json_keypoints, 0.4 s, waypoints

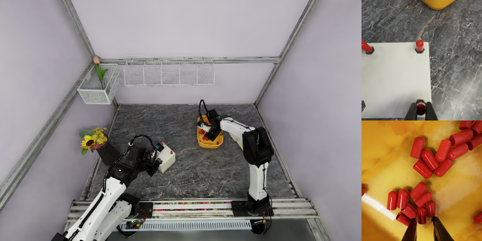R 420 -145 26, 22 5 -97, 75 -64 14, 21. L 199 169 144, 47 -50 -73, -73 -69 0, 8. Camera -124 60 877, 63 -1 -78, -2 -100 0
{"right": {"points": [393.2, -151.9, 142.5, 404.6, -132.3, 22.9, 435.3, -158.4, 28.4]}, "left": {"points": [143.2, 229.3, 231.8, 189.1, 159.8, 144.2, 209.6, 179.1, 144.2]}}

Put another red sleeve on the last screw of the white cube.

{"right": {"points": [390.3, -153.3, 135.3, 401.4, -133.6, 15.7, 432.6, -159.6, 21.3]}, "left": {"points": [142.7, 229.5, 226.3, 190.9, 161.5, 139.2, 207.7, 177.4, 139.2]}}
